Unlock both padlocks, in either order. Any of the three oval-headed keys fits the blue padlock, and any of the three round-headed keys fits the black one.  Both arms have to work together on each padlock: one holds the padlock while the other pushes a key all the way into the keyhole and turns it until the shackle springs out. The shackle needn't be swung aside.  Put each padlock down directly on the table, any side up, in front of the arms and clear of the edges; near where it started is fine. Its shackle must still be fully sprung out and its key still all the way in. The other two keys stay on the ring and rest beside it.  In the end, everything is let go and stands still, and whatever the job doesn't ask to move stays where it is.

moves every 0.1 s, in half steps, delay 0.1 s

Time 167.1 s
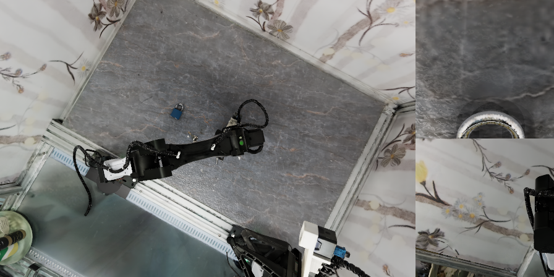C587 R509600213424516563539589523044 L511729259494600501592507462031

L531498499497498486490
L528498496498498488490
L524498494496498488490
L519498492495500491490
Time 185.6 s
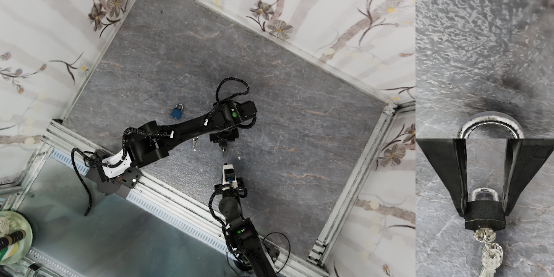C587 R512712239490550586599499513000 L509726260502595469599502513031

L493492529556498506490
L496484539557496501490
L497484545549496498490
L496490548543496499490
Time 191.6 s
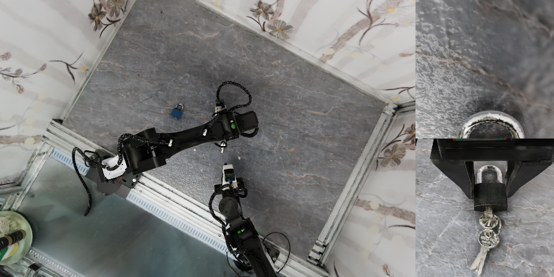C587 R512712239489549586599500513000 L510727268502600499599498514031

R500504534 L498474480485502501490
R498496538 L502472478482502501490
R493486538505498502500 L506472478480502497490
R493486533505498502500 L512470480479500495490
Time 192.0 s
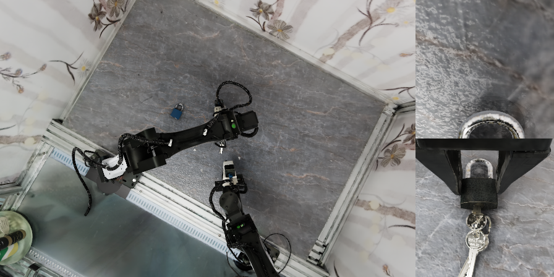C587 R512714242490551585599499513000 L508726268499600496599502514031

R494488531 L514468479479500495490
R496490530 L515468478481500494490
R496490522 L514470476468502492490
R496490518 L513472474454502491490
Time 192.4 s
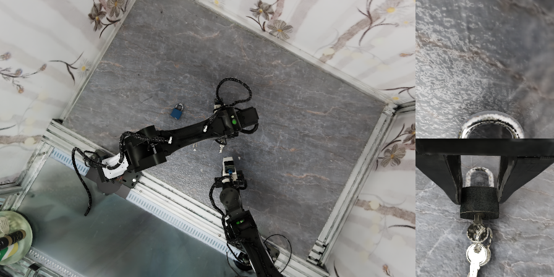C587 R512714245489551585599499513000 L508725268499600491599502514031

R496490514 L513476474443500488490
R498492513 L512480471438500486490
R498492513 L510476463450502488490
R498492513 L515470460465504490490
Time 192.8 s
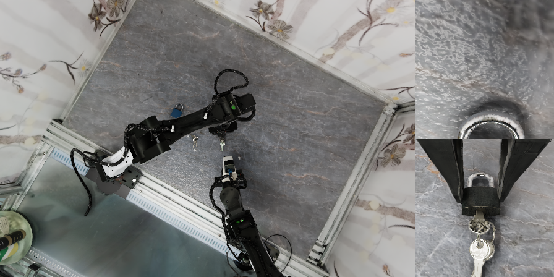C587 R512714245489551586599499513000 L507727270502595470599503516031

R499492510 L517466459476504490490
R498494505 L519466464482502492490
L519468467485502492490
L517468468485502494490
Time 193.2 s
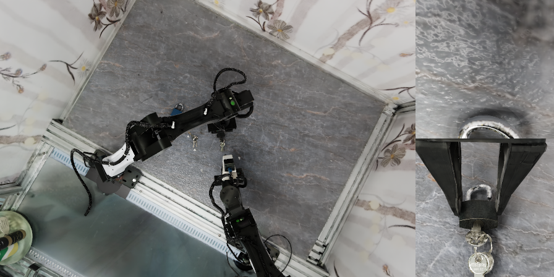C587 R512713246489550586599499513000 L508726269503594465599502514031

L513474474488500495490
L508484477489500497490
L505492484493500499490
L502496492
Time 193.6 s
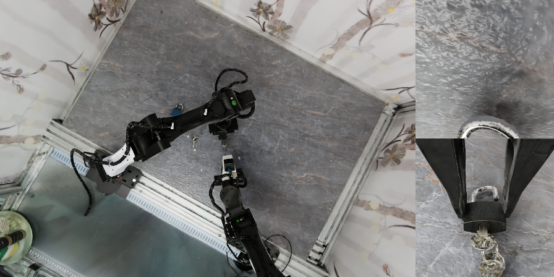C587 R512713246489550586599499513000 L509723266505592461599501514031

hold
hold
hold
hold
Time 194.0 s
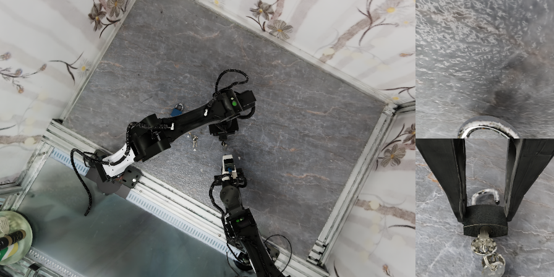C587 R512713246489550586599499513000 L509723265505591460599501514031

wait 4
R498508517
R496514534
R493516545
R492510543
R491500530506498503500
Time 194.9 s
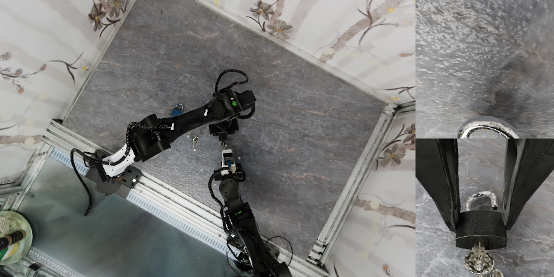C587 R511717252490552585599499512000 L509723265505591460599501514031

R493500524505498502500
R494502519
R495502516
R496502514
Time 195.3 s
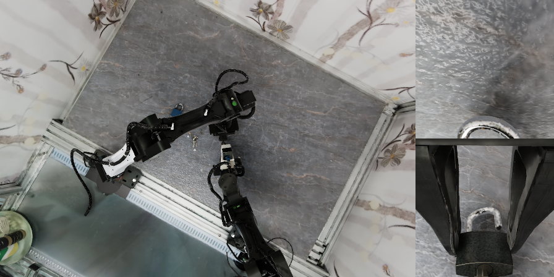C587 R511717256490550586599499513000 L509723265505591460599501514031

R496504514
R496506514
R496506514
R498504513
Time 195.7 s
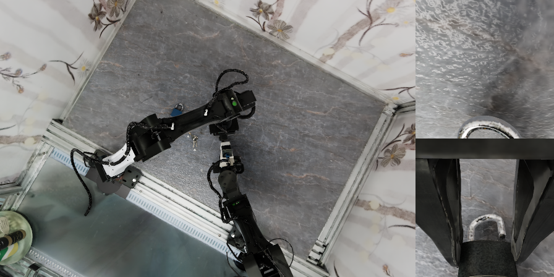C587 R510718257489550586599499513000 L510724266505592461599501514031

R498502513 L500496496
R498500508 L499494494
R498500505 L500494491
R498498505 L501494488
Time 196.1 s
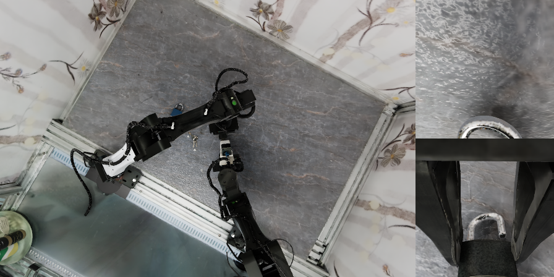C587 R510719258489550586599499513000 L509724267505593463599501514031

R498498505 L501494488
R497498504 L501494488
R499498503 L501494488
L501494488
L501494490
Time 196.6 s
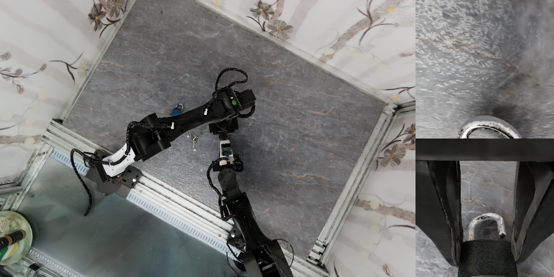C587 R510719259489550586599499513000 L509724267505593462599501514031

L501494488
L501494488
L501494490
L501494490
L501494490
R500494491 L501494490
R501488481 L501494490
R504482466 L500494491
R507478455 L500496491
R512478450
R511488453 L499504512507502501490
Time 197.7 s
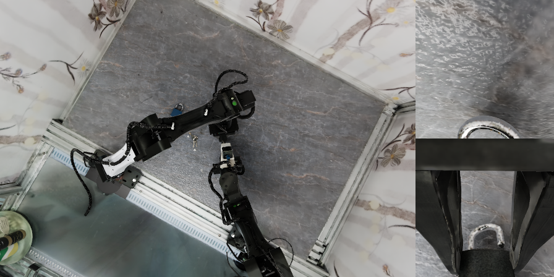C587 R510714256487547587599500514000 L509722262505590456599502514031

R512504459494502497500 L500508525512500498490
R514516458491504496500 L500510541517498498490
R516522457488504495500 L500510541517500498490
R514516458489504497500 L499510539515500499490
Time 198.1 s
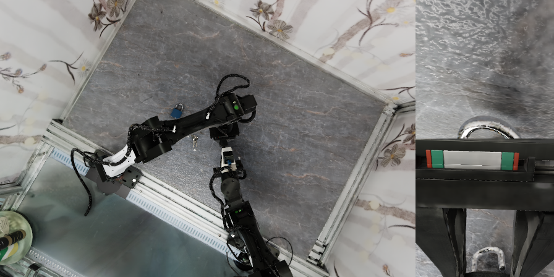C587 R510712253486546588599501515000 L510722261504589455599502513031

R514512458491504496500 L498508533513500500490
R514514458491504496500 L501506522511500499490
R514518458489506497500 L501504511506502499490
R515522465489506497500
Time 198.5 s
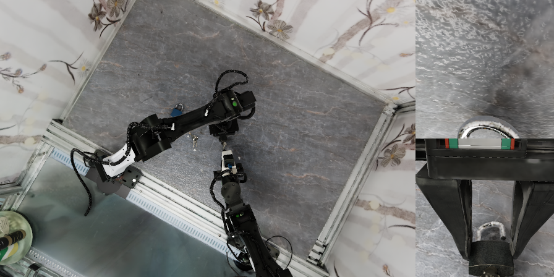C587 R510710251486545588599501516000 L510723265505592460599501514031

R515524469489506497500
R514526472489506497500 L500498496
R515524474491506496500 L500498496
R513522474491506496500 L500498496
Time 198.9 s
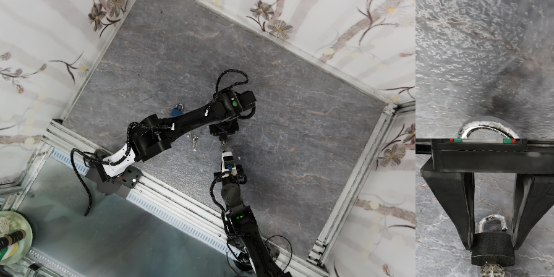C587 R510710250486546588599501516000 L510724265505592461599501514031

R513522474491506496500 L500498496
R512518480492504498500 L500498496
R509512488495504498500
R505506493
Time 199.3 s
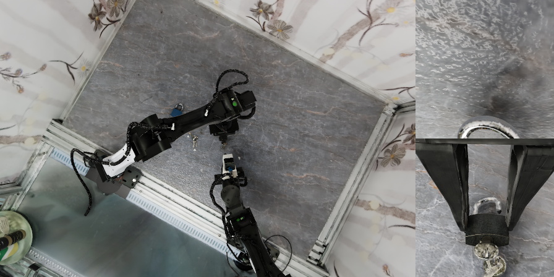C587 R512713247488549586599500514000 L510724265505592461599501513031

R501504497
hold
hold
hold
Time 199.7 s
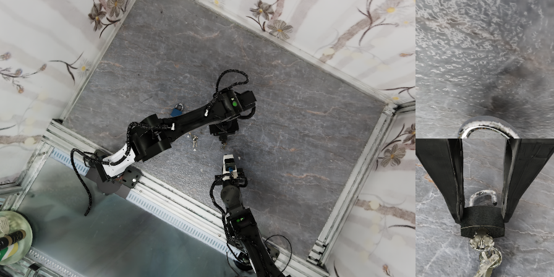C587 R512713247489550586599499513000 L510724265505592461599501513031

R501496486 L497482506513508502490
R503490471 L494464515525516505490
R505486459 L490450524537522505490
R507486458 L493438529546528505490
R510494456 L488436532549530506490
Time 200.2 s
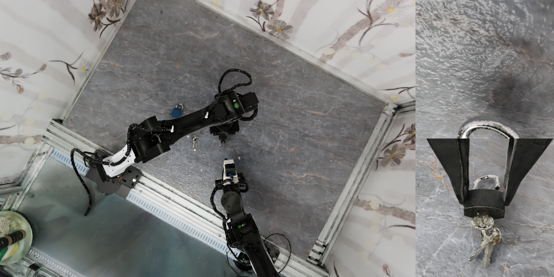C587 R512710241488547587599500514000 L509720267500596471600502505031

R512500455 L486436537551530506490
R513502452494502497500 L482442542551528506490
R513500452494502497500 L481444544552528508490
R513502452494502497500 L482448546554528507490
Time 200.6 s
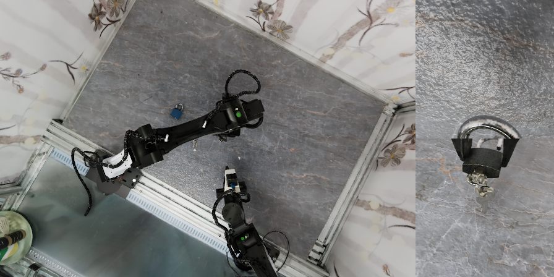C587 R513707234487546588599501514000 L508713270495600492599505491031

R514506451493502495500 L485450547555528509490
R513514466493504495500 L485454547557528508490
R512518480492504493500 L483458548558526510490
R511522492492504493500 L484464550558526510490
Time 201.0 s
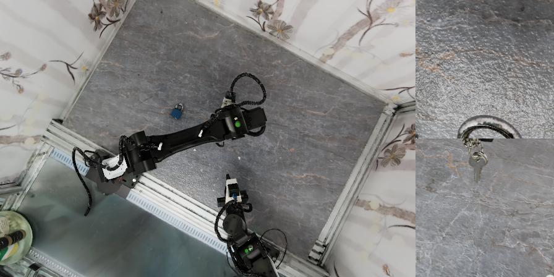C587 R514706229487546588599501514000 L505707273491599514597512479031

R509518495493502495500 L492464552558526507490
R505512497 L496464555560524506490
R504510498 L500462555562524505490
R503506501 L505466547550518500490
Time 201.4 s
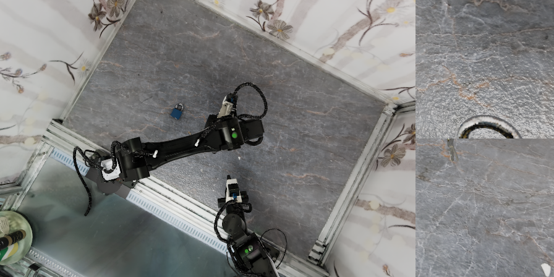C587 R514707228488548587599500514000 L502705276488593536592524470031

R503504501 L506464545550516500490
L506464545552516499490
L506466540547514499490
L508464539552514499490
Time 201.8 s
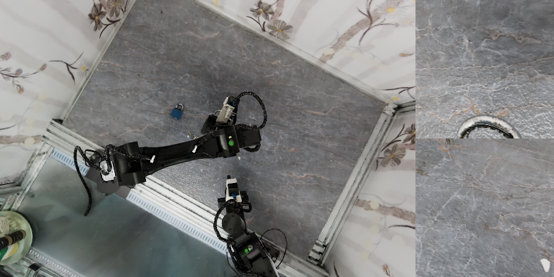C587 R514708228488549586599499514000 L501704279489585551589532467031

L511462542556516499490
L509460541562516501490
L510458540566518500490
L514456538571516500490
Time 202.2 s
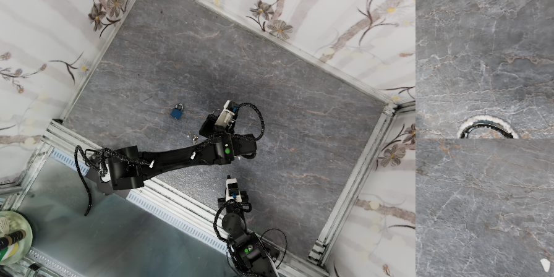C587 R514708228488549586599499514000 L500704281491574567584542465031

L515454535572514499490
L519452531557508496490
L517450527544504492490
L516452525533500489490
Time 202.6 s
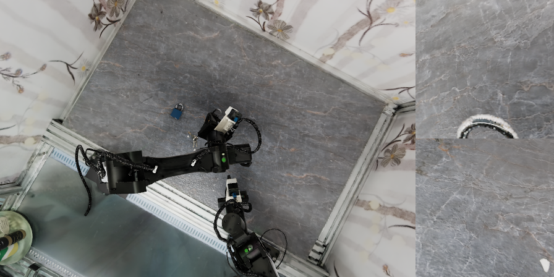C587 R515708228489549586599499514000 L501704282494559581580552469031

L511458521527500490490
L508464519523500492490
L506466515521500493490
L505468513518498495490
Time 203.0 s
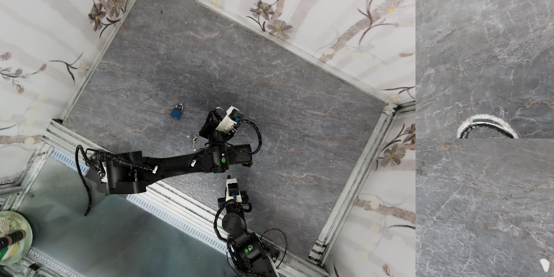C587 R515708228489549586599499514000 L502702283495555584581551471031

L503474510514498497490
L502482508510498497490
L502488504505500497490
L503492501
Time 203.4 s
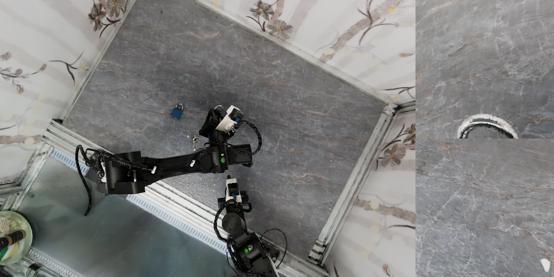C587 R514708228488549586599499514000 L502699285495550587581552474031

L502496499
hold
hold
hold
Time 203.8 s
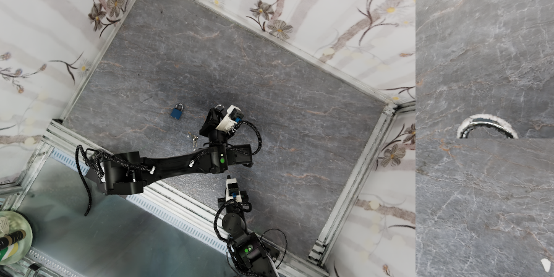C587 R514708228488549586599499514000 L502698285496549587582551475031

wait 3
L494506481490506499490
L490510460482510496490
L488516448475516491490
L491520446469518489490
L498528454465518490490
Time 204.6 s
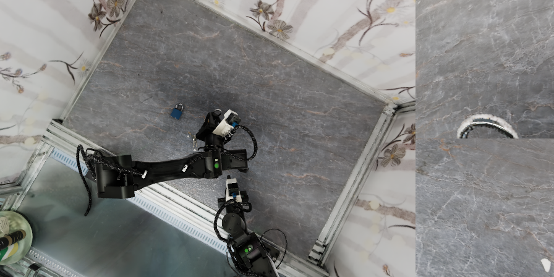C587 R514708228488549586599499514000 L499698279503555584581548467031

L505534459463518490490
L510540463463520490490
L510542465462522489490
L515542469462522489490
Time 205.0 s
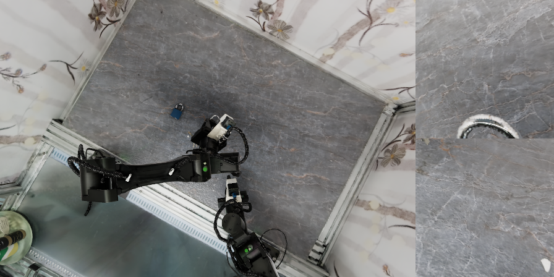C587 R514708228488549586599499514000 L498701274511565575580539454031

L520538471461522487490
L524538478463522486490
L523540483463522486490
L525540484463522486490
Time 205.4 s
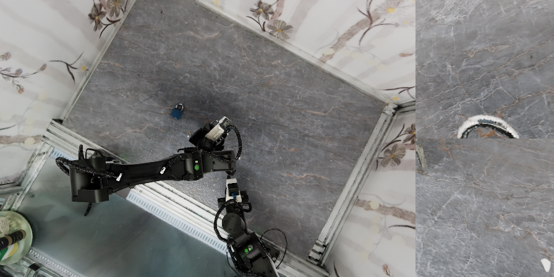C587 R514708228488549586599499514000 L499705271521575563576528442031

L530536484462522484490
L539538492458522486490
L543540499458520489490
L550542509457520492490
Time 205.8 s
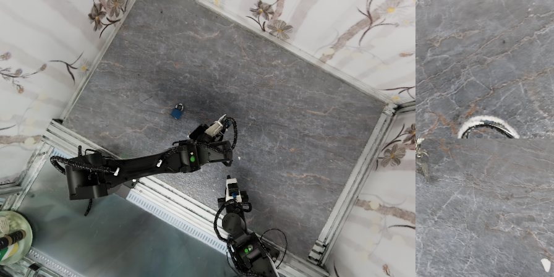C587 R514708228488549586599499514000 L500709272527583549572516433031

L558548514458520493490
L562550514460518501490
L556550511462514509490
L549548506463510516490
